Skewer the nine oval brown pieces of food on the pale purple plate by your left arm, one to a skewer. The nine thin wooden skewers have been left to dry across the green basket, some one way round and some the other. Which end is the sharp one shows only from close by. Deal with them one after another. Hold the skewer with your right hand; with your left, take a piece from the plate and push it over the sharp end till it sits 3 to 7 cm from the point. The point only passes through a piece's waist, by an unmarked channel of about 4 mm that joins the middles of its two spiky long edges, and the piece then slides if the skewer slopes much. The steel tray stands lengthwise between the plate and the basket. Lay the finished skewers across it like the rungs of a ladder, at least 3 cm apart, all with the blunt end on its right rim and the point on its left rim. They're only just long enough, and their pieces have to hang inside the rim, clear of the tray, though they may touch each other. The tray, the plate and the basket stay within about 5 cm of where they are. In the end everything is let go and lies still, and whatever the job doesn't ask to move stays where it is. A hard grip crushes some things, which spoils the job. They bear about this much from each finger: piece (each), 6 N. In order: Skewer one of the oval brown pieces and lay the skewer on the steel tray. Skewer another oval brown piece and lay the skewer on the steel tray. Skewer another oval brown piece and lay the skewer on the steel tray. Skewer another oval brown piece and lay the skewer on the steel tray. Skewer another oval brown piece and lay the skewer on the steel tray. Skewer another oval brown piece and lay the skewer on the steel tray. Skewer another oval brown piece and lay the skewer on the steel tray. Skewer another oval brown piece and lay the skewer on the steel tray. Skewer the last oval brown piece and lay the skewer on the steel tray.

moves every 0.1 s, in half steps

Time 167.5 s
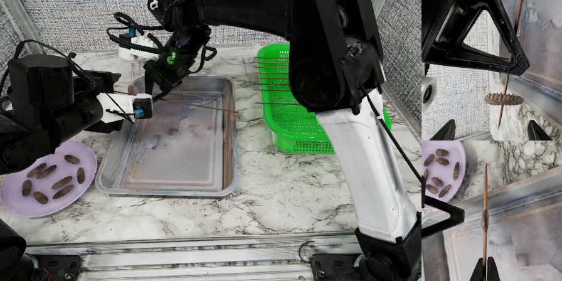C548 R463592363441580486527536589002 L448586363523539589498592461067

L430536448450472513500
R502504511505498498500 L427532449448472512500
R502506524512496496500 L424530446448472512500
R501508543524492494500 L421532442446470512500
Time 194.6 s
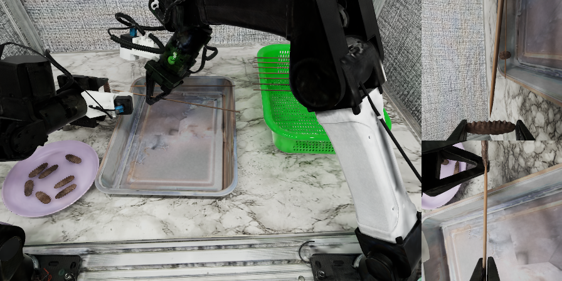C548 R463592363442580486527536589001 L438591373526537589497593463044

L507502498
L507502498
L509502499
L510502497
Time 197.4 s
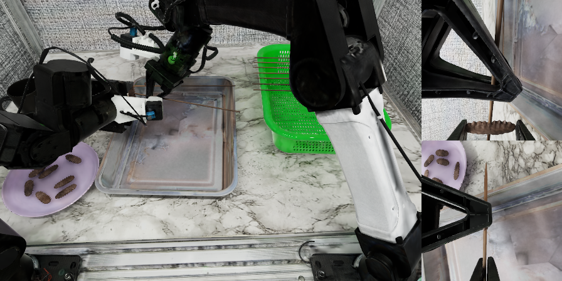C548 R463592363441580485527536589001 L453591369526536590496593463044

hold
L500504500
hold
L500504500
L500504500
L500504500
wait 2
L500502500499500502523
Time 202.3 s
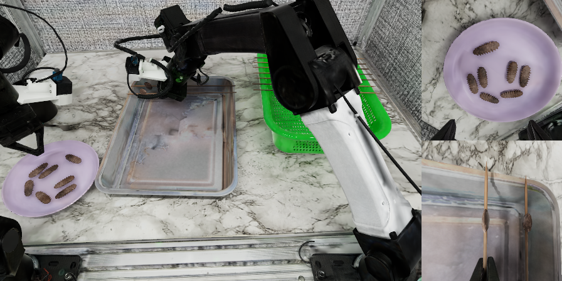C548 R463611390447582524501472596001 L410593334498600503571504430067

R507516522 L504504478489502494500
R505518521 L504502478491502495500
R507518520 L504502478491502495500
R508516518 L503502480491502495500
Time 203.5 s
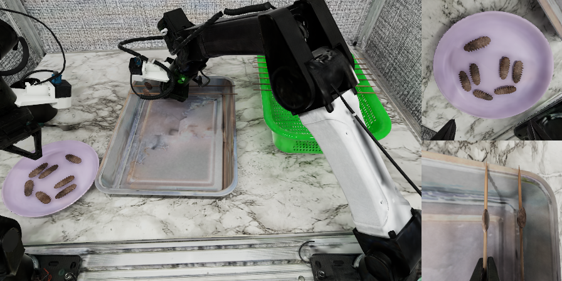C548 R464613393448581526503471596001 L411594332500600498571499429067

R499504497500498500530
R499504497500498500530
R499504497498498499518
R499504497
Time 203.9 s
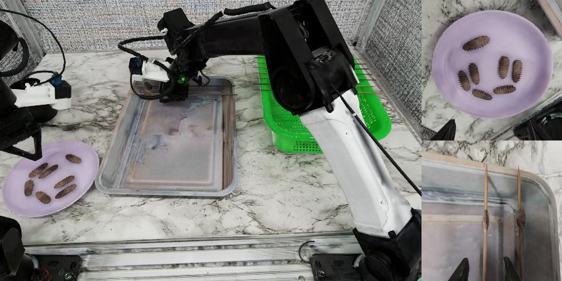C548 R464613393448581526503471596030 L411594331500600498571499429067

R499504497
R499502497
R498476499503498503500 L500502504500498500490
R496448500506498507500 L500504506501496498490
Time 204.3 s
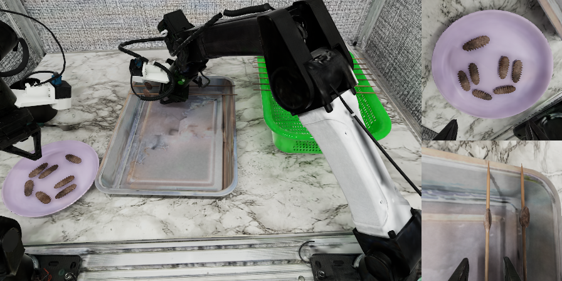C548 R464614393448581526503472596030 L411594331500600498571499429060

R497418501511500511500 L502504507501496498494
R499388502516502515500 L501506509
R499370502517504517500 L503508508501494498500
R522368500515520516500 L503510510501492498500
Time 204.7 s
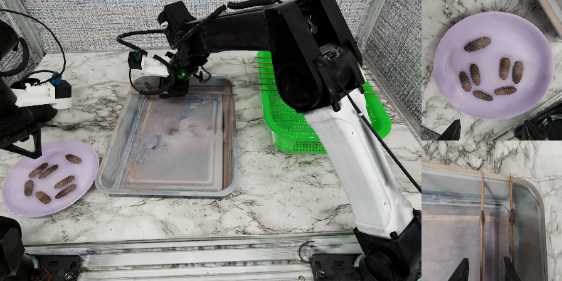C548 R464609393446580528504470595030 L411594332500600499571499429058

R541384498510536512500 L504512512501492498500
R560412495505548508500 L505512515501492498500
R566424501503556508500 L507514515501490498500
R570432503503558508500 L507516515500490496500
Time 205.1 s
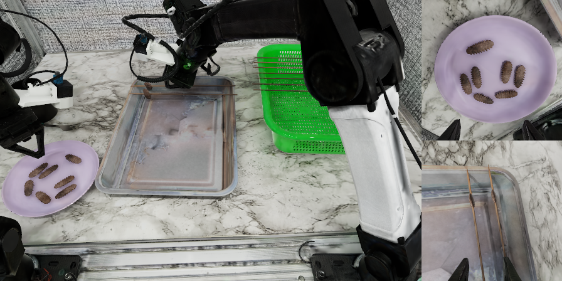C548 R471599391451579537521469593030 L411595333500600500573500431058

R569434505503560508500 L506516517501488496500
R571434503503562508500 L508516518501488496500
R573434504503562508500 L507518520501488496500
R575438500502562507500 L509518521501486496500
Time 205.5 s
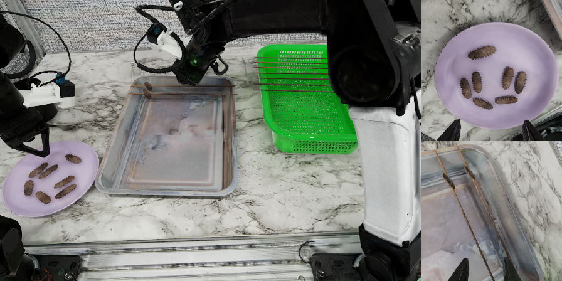C548 R480595390462579547545471585030 L412596334501600501576500434058

R579444496499562508500 L509520522501486496500
R582450493499562508500 L509520522501486496500
R587454490499564508500 L509520522501486496500
R588454493500564506500 L510520525501484496500
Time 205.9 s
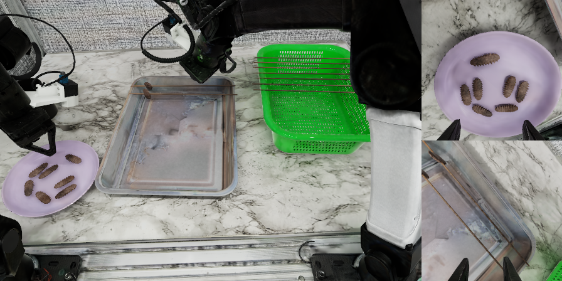C548 R491591389476581554569475568030 L413599337501600502579500439058

R590454493500564506500 L510522525503484497500
R591454492500564506500 L510522525503484497500
R592456488500564506500 L510522525503484497500
R593456486501564509500 L509522527503484497500
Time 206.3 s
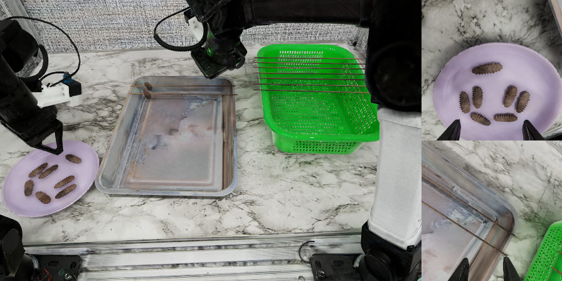C548 R500589388489582556584478550030 L414601339502600503582500443058

R594456484501564509500 L509524527503484497500
R594458484502564507500 L508524524503484497500
R592458483502564507500 L509524522503484497500
R590458483503564508500 L509522522503486497500
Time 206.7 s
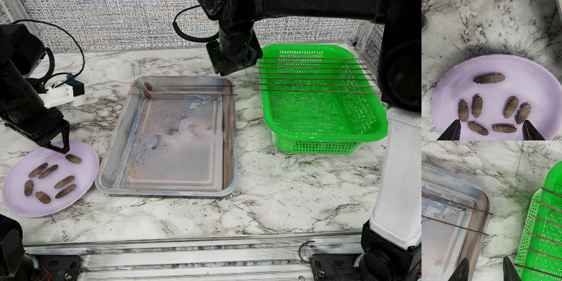C548 R512588386504584553596482521031 L415604342502600505586501449058

R589454485505564508500 L509522522503486497500
R589448486509564510500 L507522522503486497500
R586444488512564509500 L505524521503488497500
R584444487512564509500 L506524519501488496500
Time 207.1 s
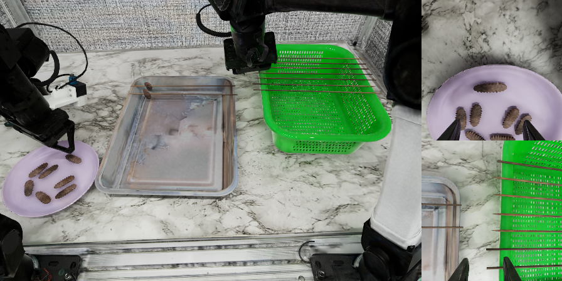C548 R523588384517586548599485494031 L416607344503600507589501454058

R582446486512562507500 L506526517501490496500
R584450487512562507500 L505526515501490498500
R585454485512562507500 L504526512503492499500
R583458484513562505495 L502522511503494499500
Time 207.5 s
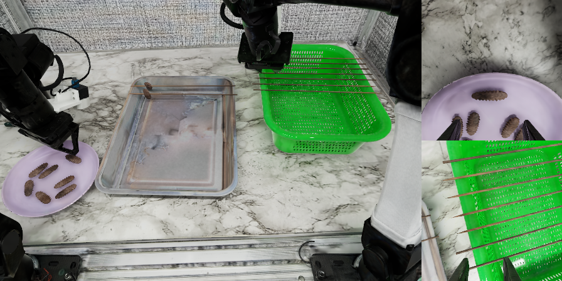C548 R533586383526587543593488466030 L416610344503600507590500456058

R581460484513562505495 L502522511
R579464483514562503491 L502520511
R579468483514562503492 L501520509
R579474483513562501495 L501518509
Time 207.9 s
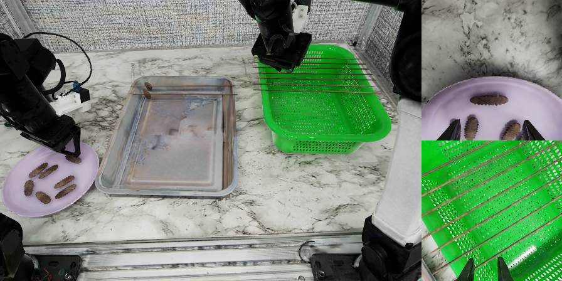C548 R543585382534587536580493440019 L416612344503600507590500457058

R577480482511562500500 L502516507
R577484482511560498500 L502516507
R575494482510560497500 L502516507
R575502482508560495500 L502516507498496499500
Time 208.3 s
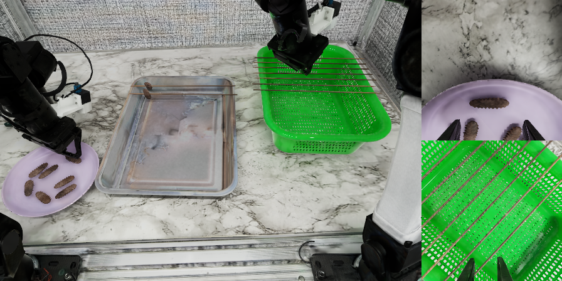C548 R551585381540587530563498422019 L416613344503600508590501457058

R574504481507560494500 L502516507
R571506482507560494500 L500516504
R571504482509560493500 L500516504
R571502482509560493500 L500514504
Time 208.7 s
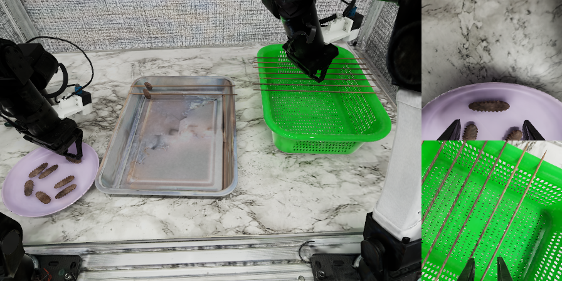C548 R561589379546587517534501406019 L416614344503600507591500458058

R567502481507556492500 L500514504
R553496484505542491500 L500512506
R548494482504536489500 L500514504
R541492483502532488500 L500512504
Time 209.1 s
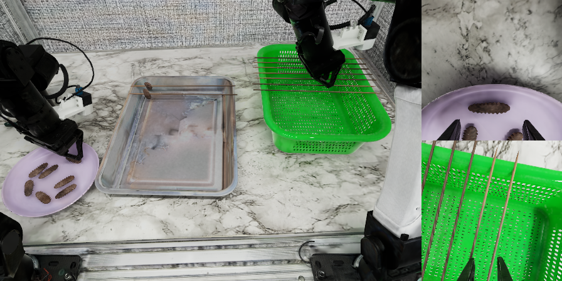C548 R567592378548587509513503401019 L416615345503600508591501458058

R542492484502530490500 L500512504
R542492484502526490500 L500512504
R534488483500518489500 L500512504
R530488483500516489500 L500512504
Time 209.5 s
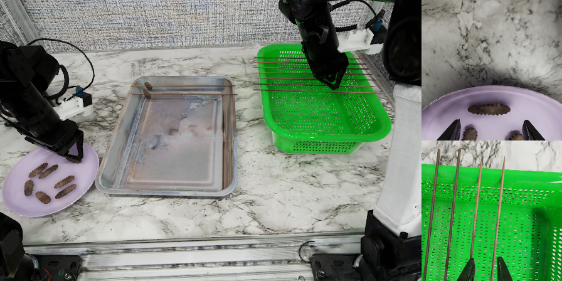C548 R570593378549587506502506400019 L416615345503600508591500458058

R530492483498516489500 L500512504
R534494483498518489500 L500510504
R536492484497518490500 L501508503
R529488485497514490500
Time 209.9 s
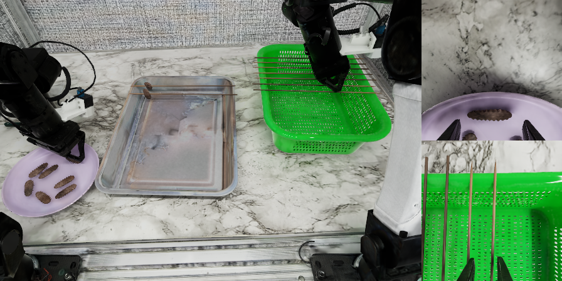C548 R572594377550587502494506400019 L416617345503600507591500459058

R523484485497508490500
R518484486495504490500
R516484485495502490500
R516484485495502490500
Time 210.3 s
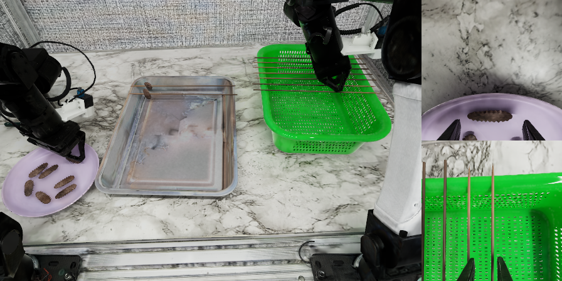C548 R573594377550587502492507401019 L416617345503600507591500459058

R516484487495502490500
R515486489495502492500
R512488492497500492500
R508494495
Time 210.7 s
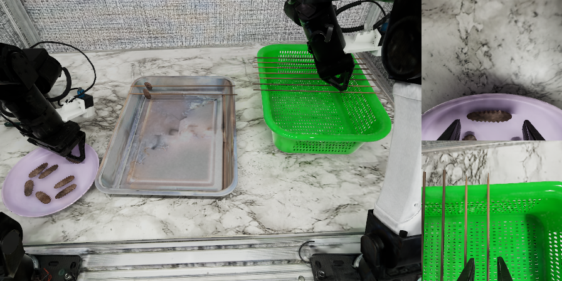C548 R574592376553585500491505401019 L416617345503600507591500459058

R505498498
hold
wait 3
R501512503 L499506502
R503524503 L497512501
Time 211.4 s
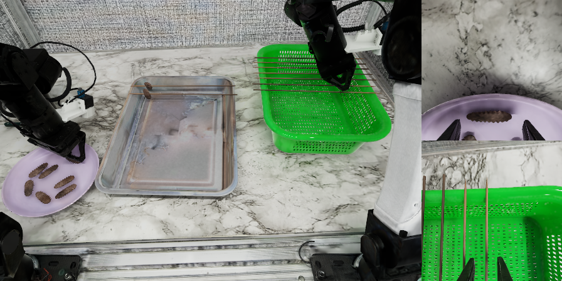C548 R575592375554584499491505400019 L416617345503600507591500459058

R503534503 L497516501
R501542503 L499514502
R500542504 L498512506
R498540506 L498512506
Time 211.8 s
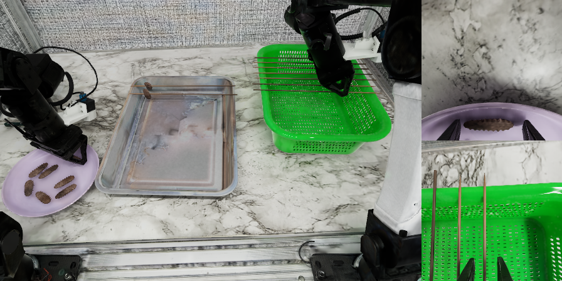C548 R576596375554584498491504401019 L416620345503600507591500459058

R498530506 L499510504
R498520506 L499508504
R498514506 L499506504
R499512504 L497506501
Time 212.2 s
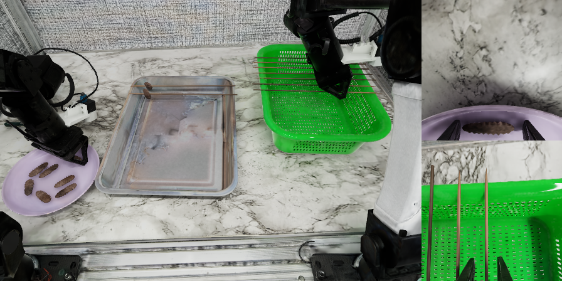C548 R576598376554584499491505401019 L416621345503600507591500459058

R497512501 L498506499500498500492
R497510501 L499506497500498500492
R498510499 L497506497500498500495
R498506499 L498504495
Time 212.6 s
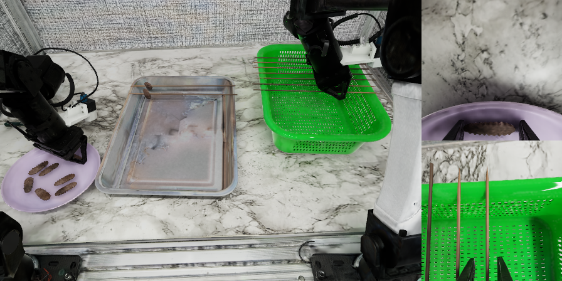C548 R576599376554584499491505401019 L416621346503600508591500459050

R498504499 L498504495
L498504495
R498500499499498502495 L498504495498500499493
R498500499499500502495 L498504495498500499493
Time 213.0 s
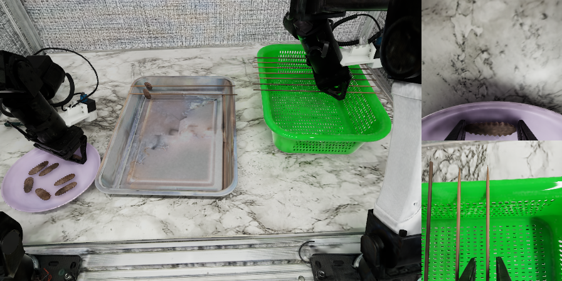C548 R576600376554584500491505400016 L416621346503600508591500459046

R498500499499500502492 L500504496
R498500499501500503493 L500504494
R498500499499500502495 L500502494
R498500499499500502495 L500502494
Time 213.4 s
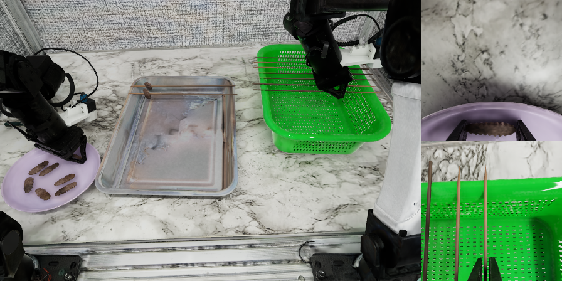C548 R576600376554584500492505400004 L416621346503600509591500459045

L500502496
L500502496
L500502496
L500502496
R498494499502502501506 L500498496
R498488499 L500492496
R499478497 L499482497
R499468497 L499470497
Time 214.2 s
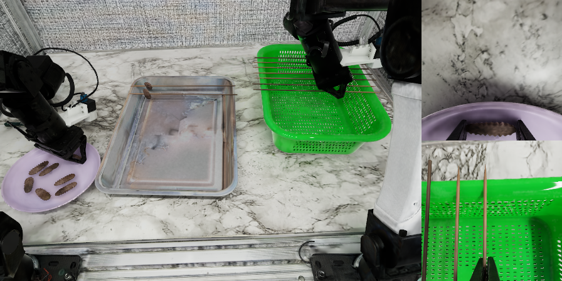C548 R576599376554584499492504400001 L416621346503600508591500459045

R501462498 L499464497
R501460498 L501460498
R501468498 L499460508
R501474496 L499464515506500500500
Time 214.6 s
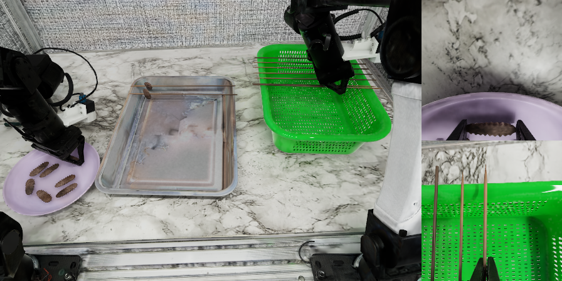C548 R575596376553585499492503400001 L416619344504600505591499459045

R501480498 L499470515508500501500
R503480499 L499472515508500501500
R502480501 L498472516508500501500
R502482501 L498474516508500501500
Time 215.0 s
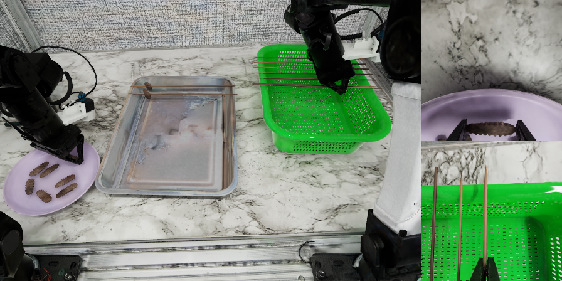C548 R575596375553585498492503400001 L416618344504600505591499459045

R501482503 L499476515506500500500
R502484501 L498486510
R502486501 L499494504
R502488501
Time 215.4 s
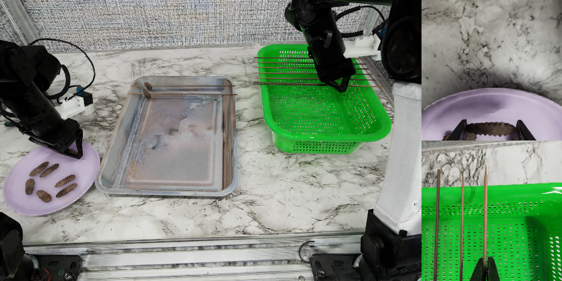C548 R575595375553585499491504400001 L417616346504600508591500459045

R502492501
hold
hold
hold
R494480498500494500500 L499486502
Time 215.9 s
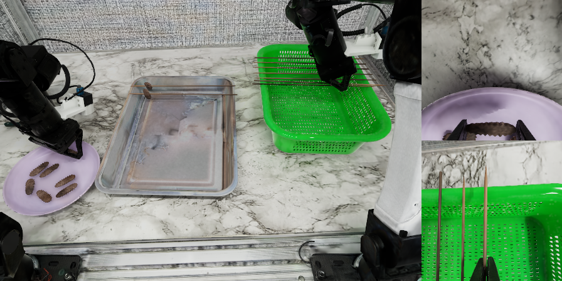C548 R575594375553585499491505401001 L417616346504600507591500459045

R488458493498488499500 L499470502
R471456493498474499500 L500456504502508505500
R454460491498460499500 L502450505503512510500
R440480490494448498500 L502456505503520516500
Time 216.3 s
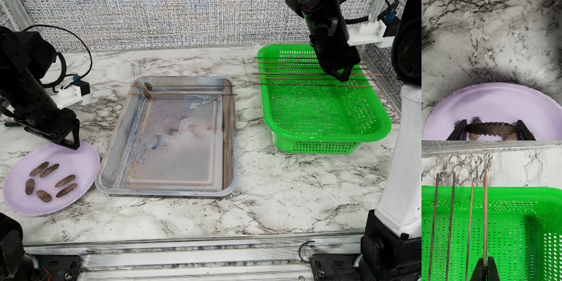C548 R572586375552585507501507400001 L417609348502599510590503457045

R433498492493442497500 L503464503503526520500
R434508499493440495500 L500474504502528522500
R434510505493438495500 L498476506504530523500
R433508507497438497500 L496478511508530524500
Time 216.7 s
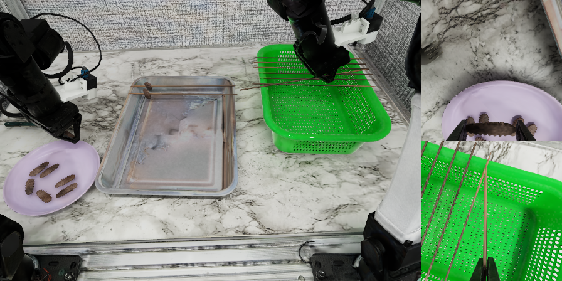C548 R564586372550585516525504403001 L418605349496599512584509447045

R433506509497438497500 L497480514510530525500
R431506508499438497500 L498480516510530523500
R428506509499438497500 L499480521512530524500
R426508508499438497500 L497478525515530523500
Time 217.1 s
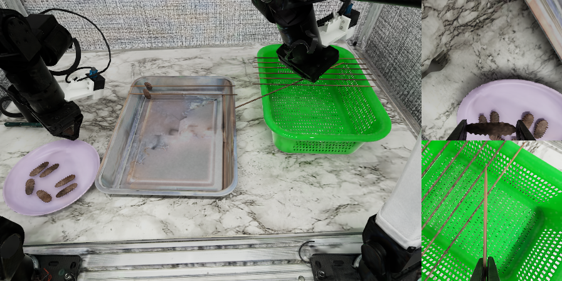C548 R554584372544585530554503416001 L419602351488598517573520435045

R422508509498438499500 L499478525517532523500
R420510508497438501500 L500478528519532522500
R419512506499436502500 L502480529519532522500
R415512504499436504500 L502482529520530520500
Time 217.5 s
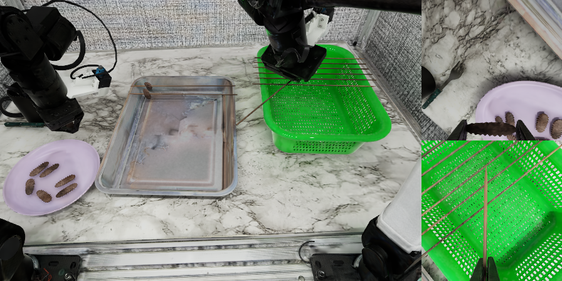C548 R544584371535585540575500434001 L419598354483595527560532427045

R412512505500436504500 L501488526520530520500
R409510508502436507500 L500492523520530520500
R408512506502436507500 L502494522521530519500
R406512505502434507500 L505492526523528517500
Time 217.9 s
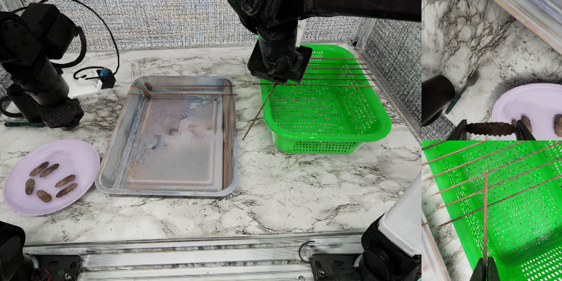C548 R534584370522585548590501457001 L420596357481591538547542423045

R402512504503434508500 L506490528524528516500
R401512503503434510500 L508490529527528514500
R399512502502434511500 L510490531527528514500
R399510502504434512500 L511490532529528513500
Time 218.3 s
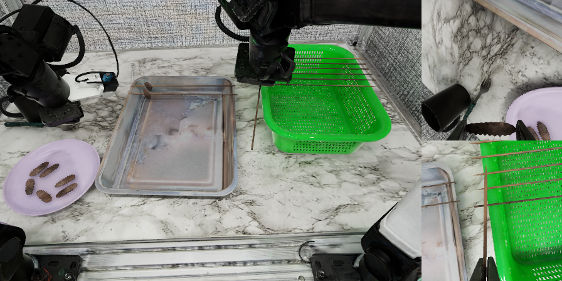C548 R525585370508586551598503480001 L421595359482586548536551422045

R397510500503432514500 L513490533530530511500
R394510498503432514500 L513490533531528509500
R392508498503432516500 L517488534531528508500
R390510497502432518500 L518488537533528504500
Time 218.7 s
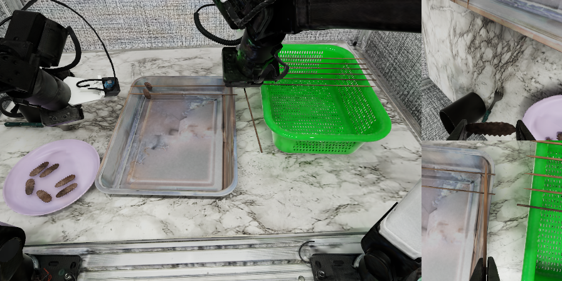C548 R515586369491586550600507507001 L422594362485579560523561425045

R388516496500432517500 L520488538533530504500
R386520495500432517500 L523488536533530502500
R382522496497430518500 L523486536536530501500
R379516497497430520500 L523484536537528497500
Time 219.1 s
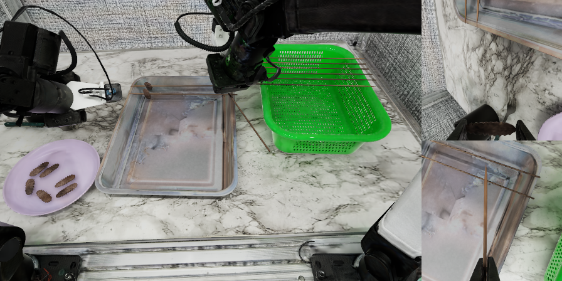C548 R503588367472587540592513536001 L424594365493570571511571431045

R379508499499432521500 L525482535537528497500
R378508494498432523500 L527480536538530495500
R379510491496430522500 L527478536538530495500
R381514487494430521500 L528478534539530493500
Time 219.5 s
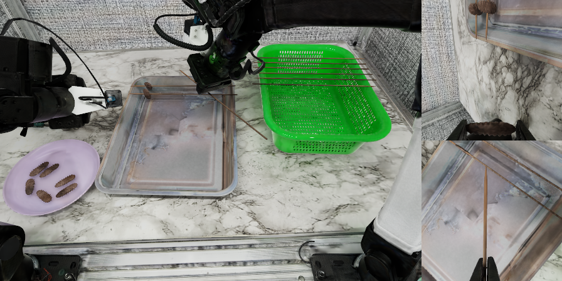C548 R490588368456586528578520559001 L426595368503561580504579439045

R384516484493430519500 L530474533539530493500
R390520475491430518500 L531476531539532493500
R397522472490432515500 L530480528534530494500
R419520471491446514500 L526482523527524495500
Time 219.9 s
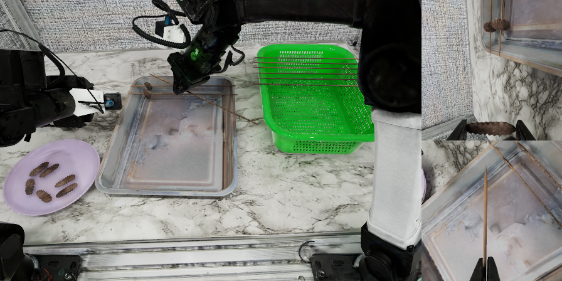C548 R477589368447584512559526577001 L429594372515550585500586450045

R430520471489452511500 L525482518525520497500
R437520470489456511500 L523482513523518496500
R437520474489460511500 L518490509520514497500
R443524474490464509500 L515496506516512497500
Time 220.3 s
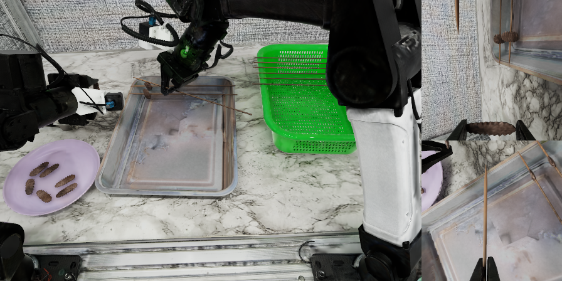C548 R471589367444583502546529584001 L432592374522543588497590457045

R454526474490470509500 L513494505513510499500
R456522475490472509500 L515496501511508498500
R457522477492474510500 L517498500510506497500
R452522480492474510500 L520502497507504498500
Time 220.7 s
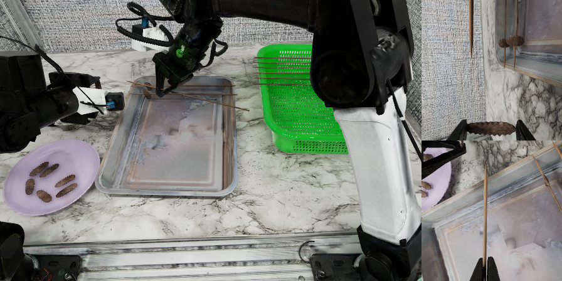C548 R469589366443582496539531586001 L433591374524540589497592460045

R453524478490474509500 L523504496507504498500
R455524479491476507500 L521504495507504498500
R463524480493480508500 L510504497
R470524478493482508500 L503504499
